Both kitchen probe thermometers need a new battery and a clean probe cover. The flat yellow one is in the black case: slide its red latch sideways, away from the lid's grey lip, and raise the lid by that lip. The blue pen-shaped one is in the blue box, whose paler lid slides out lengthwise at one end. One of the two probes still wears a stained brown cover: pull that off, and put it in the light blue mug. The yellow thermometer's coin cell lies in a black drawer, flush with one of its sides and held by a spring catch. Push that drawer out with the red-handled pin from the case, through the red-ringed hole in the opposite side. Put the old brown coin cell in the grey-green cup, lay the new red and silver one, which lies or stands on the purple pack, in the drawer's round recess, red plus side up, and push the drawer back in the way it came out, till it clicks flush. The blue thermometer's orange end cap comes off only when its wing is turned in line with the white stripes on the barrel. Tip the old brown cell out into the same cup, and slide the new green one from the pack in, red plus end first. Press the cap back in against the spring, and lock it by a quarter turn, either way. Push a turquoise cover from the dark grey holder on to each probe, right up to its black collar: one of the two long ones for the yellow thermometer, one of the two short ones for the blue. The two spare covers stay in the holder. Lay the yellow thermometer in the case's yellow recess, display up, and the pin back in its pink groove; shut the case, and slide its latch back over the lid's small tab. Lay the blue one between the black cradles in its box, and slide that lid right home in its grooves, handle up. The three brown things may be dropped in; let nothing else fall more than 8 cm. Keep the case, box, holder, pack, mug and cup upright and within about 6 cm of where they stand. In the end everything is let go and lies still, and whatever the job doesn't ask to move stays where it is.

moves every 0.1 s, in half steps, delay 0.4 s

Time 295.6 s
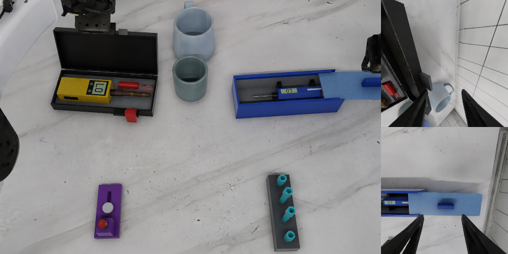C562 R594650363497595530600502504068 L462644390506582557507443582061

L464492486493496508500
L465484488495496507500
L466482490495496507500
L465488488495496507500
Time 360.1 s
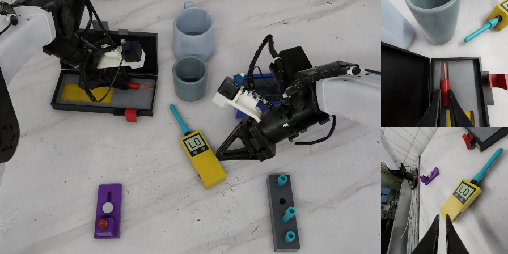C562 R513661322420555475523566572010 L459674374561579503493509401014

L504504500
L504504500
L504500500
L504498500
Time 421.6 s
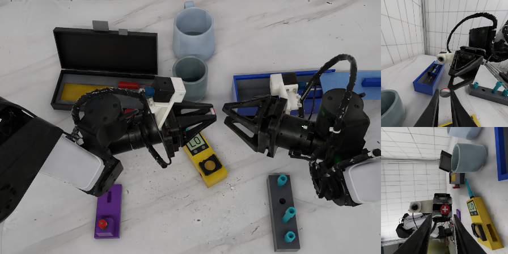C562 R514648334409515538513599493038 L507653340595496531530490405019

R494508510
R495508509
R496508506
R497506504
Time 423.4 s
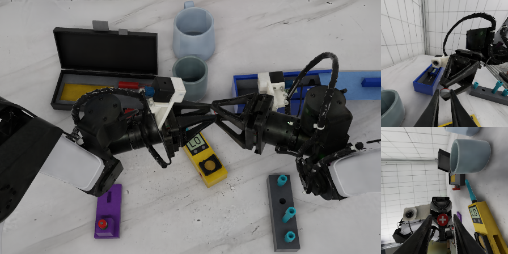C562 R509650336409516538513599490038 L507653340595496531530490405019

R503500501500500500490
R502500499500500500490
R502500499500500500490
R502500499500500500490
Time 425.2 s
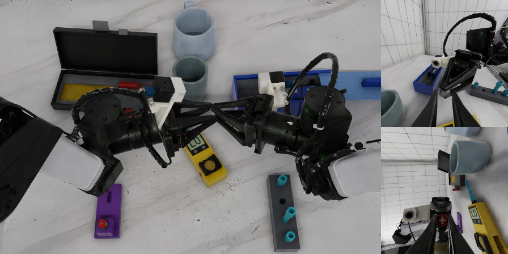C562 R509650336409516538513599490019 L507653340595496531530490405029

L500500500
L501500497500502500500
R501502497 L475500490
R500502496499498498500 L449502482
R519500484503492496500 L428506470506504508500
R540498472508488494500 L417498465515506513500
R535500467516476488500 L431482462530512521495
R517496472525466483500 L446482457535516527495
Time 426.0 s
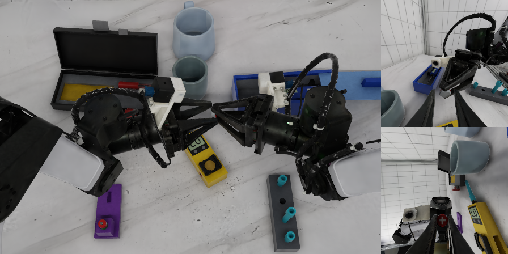C562 R510650336409516538513599490019 L506654339595497531530489405034

R496500473531458481500 L456494455534518535493
R488502475531454481500 L454508451532518538495
R490502474533454482500 L452520452528518540493
R492504475531454481500 L449526449526518541500
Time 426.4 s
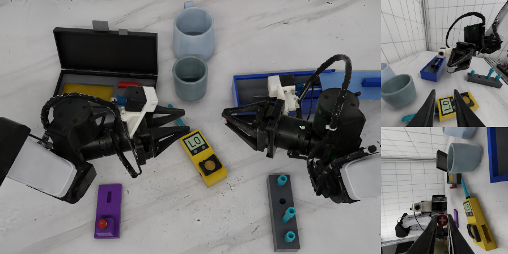C562 R515651334408518536516598494019 L493655337595502531531497405031

R496506473531454481500 L450528446526518541494
R497506470529456482500 L450524446526518541500
R498506468527456483500 L450520446526518541494
R499508465524456482500 L450516451527518538500
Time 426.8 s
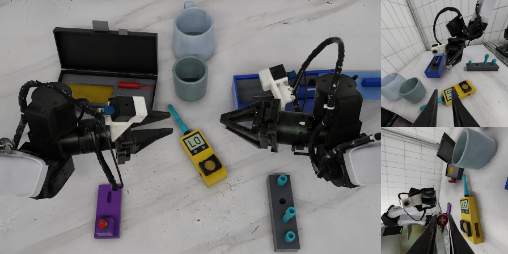C562 R514651333405522520525596513019 L486650334596513527524521405022

R499508465523456482500 L450510455528516540494
R500514462521456483500 L450510460530514539500
R500524458516456483500 L449508458530514539500
R502524457516456481500 L448508461530514539500
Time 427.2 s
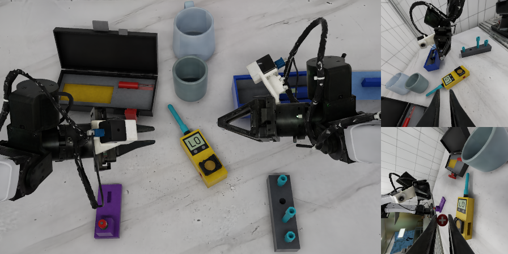C562 R513651332405530507530589534019 L478650329593527524512540409015

R499518456517456481500 L451506463526512536500
R499516456519456480500 L456502468525510534500
R500516458519456480500 L468500475515508522500
R501520460516456479500 L481498484508504512500
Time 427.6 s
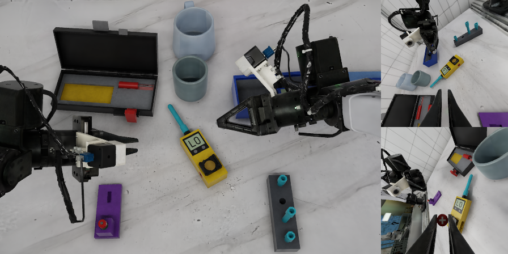C562 R513651333408539496530578554019 L471648325589540524497556417010

R502520459516458477500 L491500491
R502518459516458477500 L495498494
R502514459517458476500 L497496493
R504514462517458476500 L497496493
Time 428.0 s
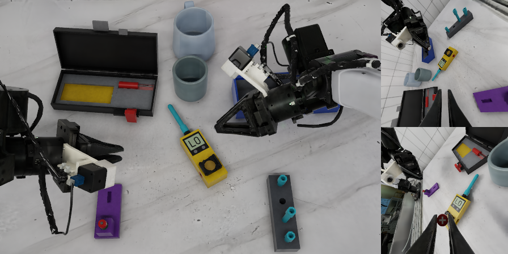C562 R512651332414549485525565571019 L466647322583549526485565425010

R505514464516458477500 L497494495
R507514463516458477500 L497496495
R507516463515458475500 L498496496
R507514463515460475500
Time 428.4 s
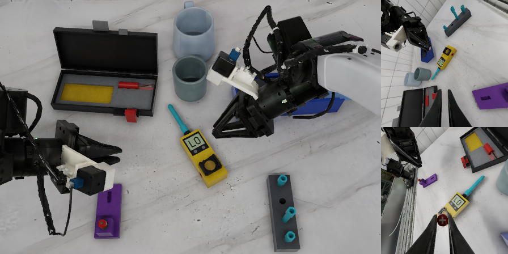C562 R511653331423561479516550585019 L465647322583550526483565426010

R505514464515460475500
R508514465515460475500
R509514467515460475500
R510514466516460473500
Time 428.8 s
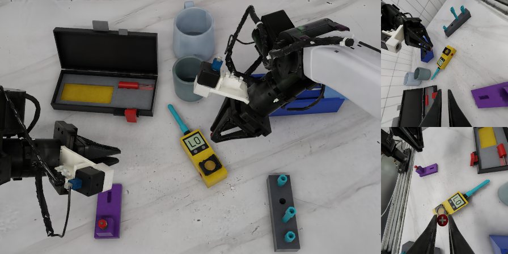C562 R510653330435572476504535594019 L465647321582550526483565426010

R511514468516460473500
R511512468516460473500
R512510470516460473500
R512510470516460473500
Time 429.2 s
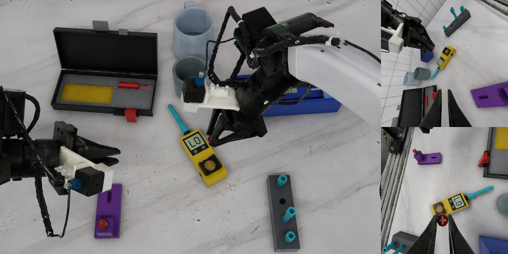C562 R508654328445580476491522597019 L465647321582551526484565426010

R510510471518462473500
R509508472518462473500
R510512475511472481500
R513512481505482487500
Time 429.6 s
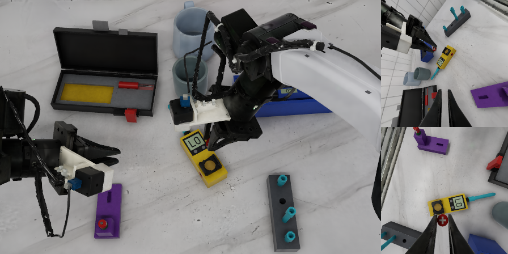C562 R507655327461590481472508596019 L465647321582551526484565426010

R516514483500490491500
R515516480496492491500
R511514477495492494500
R508514476493494495500
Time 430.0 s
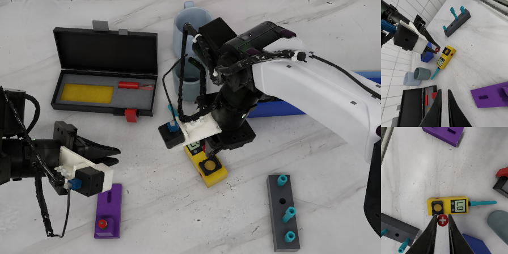C562 R505657325472595487457500590019 L465647321582550526484565426010

R510512471490494494500
R510506471488496494500
R510502471488496494500
R510502471488496494500
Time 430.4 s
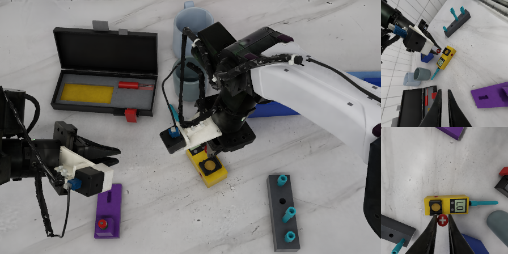C562 R506660326474596489455498589019 L465647321583550525484565426010

R510500471488496494500
R510500471488496494500
R511500472488496494500
R511500472488498494500
R511500477489498496500
R507500483492500497500
R504500489
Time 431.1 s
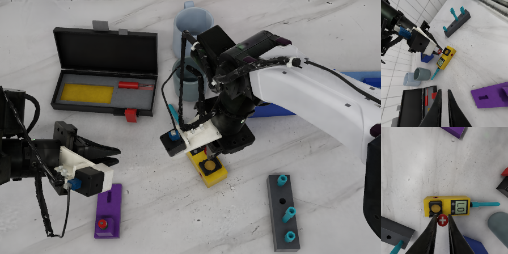C562 R506661326474596489454498589019 L465647321583550525484565426010

R499498494
R496498497
hold
hold
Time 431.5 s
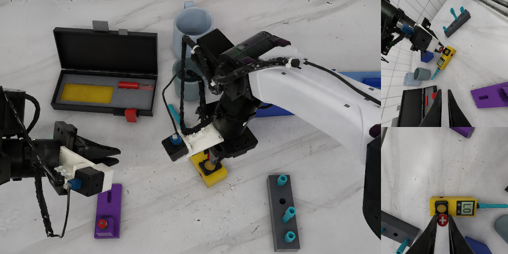C562 R507661323477596485453503588019 L465647321583550525484565426010

hold
hold
hold
R497508504505500497500
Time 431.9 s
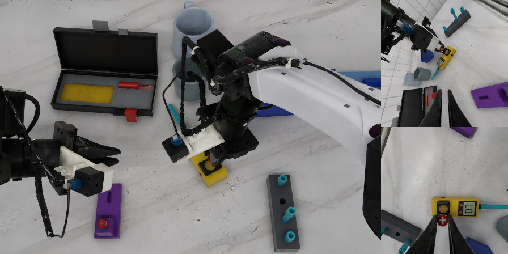C562 R507661322477596484453504588019 L465647321583550525484565426010

R495514504509498496500
R497522504511498495500
R499522507513498494500
R502516513513500494500
R502506517512502497500
R502502517510502497500
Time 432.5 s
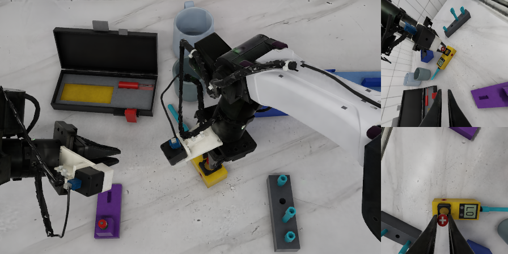C562 R507662321477596483452504588019 L465647321583550526484565426010

R502506514508502498500
R502510513508502498500
R501512511507502497500
R500510509507502497500
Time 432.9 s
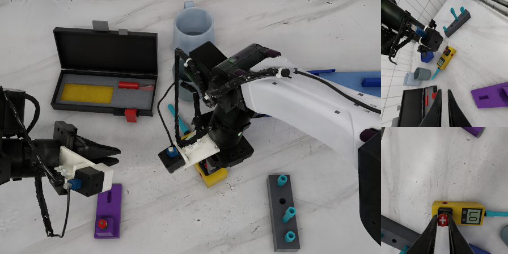C562 R506664320480597485451503587019 L465647321583550526484565426010

R498508510507502497500
R496508506507502497500
R499508507505502497500
R499508507505502497500
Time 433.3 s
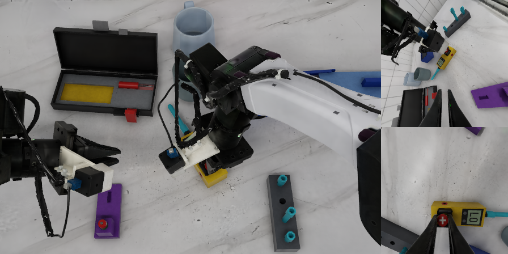C562 R506665320479597486451502587019 L465647321583550526484565426010

R502506508505502497500
R503504510505502497500
R503504510505502497500
R503504510505502497500
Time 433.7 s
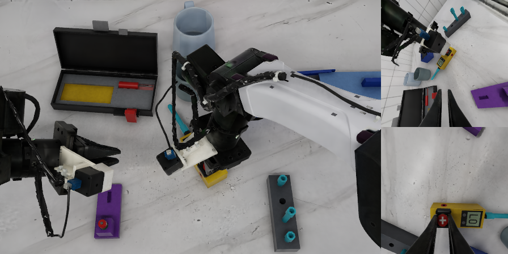C562 R505666320480597486451502587019 L465647321583550526484565426010

R503504510
R503502507
R503502505
R503500505
R503500505
R502500504
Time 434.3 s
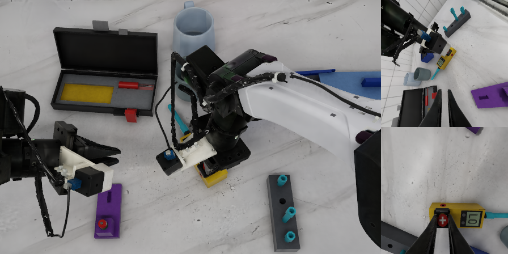C562 R505666321480597488451501587019 L465647321583550526484565426010

R502500504
hold
hold
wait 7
R500498500
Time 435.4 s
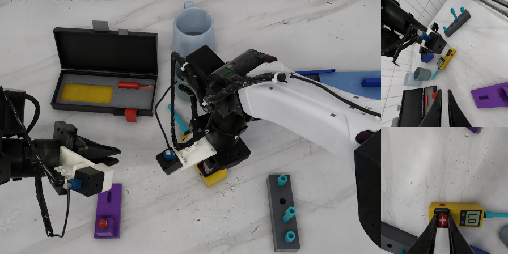C562 R505666321480597488451501587019 L465647321583550526484565426010

R499494503
R499494503
R498494501
R499494503
R499494503
R499494503
R499494503
R498494501
R497496499
R498496496
R499498494
R499500494
R497500495
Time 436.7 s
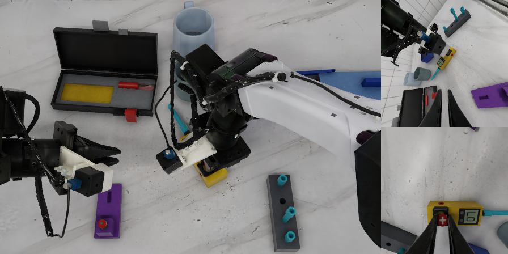C562 R505666322481598490451499587019 L465647321583550526484565426010

R496500497
R496500497
R496500497
hold
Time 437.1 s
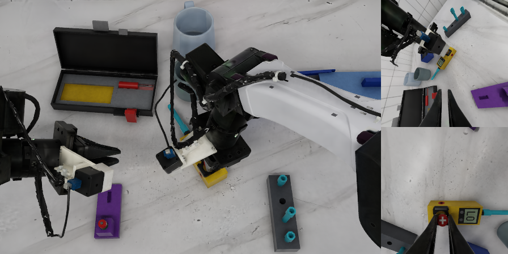C562 R506666322481598490451500587019 L465647321583550526484565426010

hold
hold
hold
R501504497
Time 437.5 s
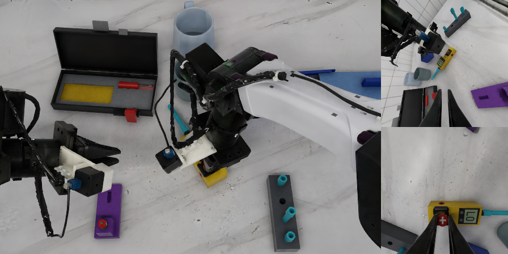C562 R505665322481598489451500587019 L465647321583550526484565426010

R500504496
R499506494
R501506493
R498506492
R497506490
R496506491
R496506491
R497504493
R497504495
R497504495
R498502496
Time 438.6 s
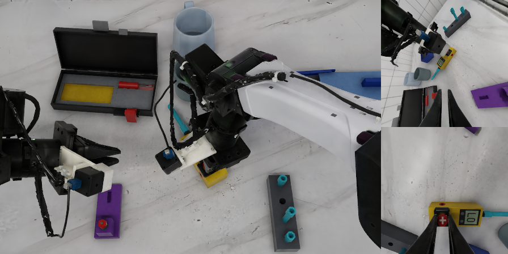C562 R505665321481597488451501587019 L465647321583550526484565426010

hold
hold
hold
R498500501503500501514
